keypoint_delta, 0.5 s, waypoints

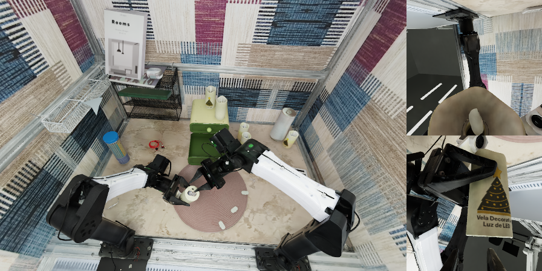R -19 560 266, -74 63 -23, 55 38 -74, 30. L -42 657 262, 92 8 -39, 39 -12 91, 52. Camera 817, 1 75 66, 100 -1 0

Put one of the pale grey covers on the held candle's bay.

R518484494501504488526522500 L500497501484503465516494539
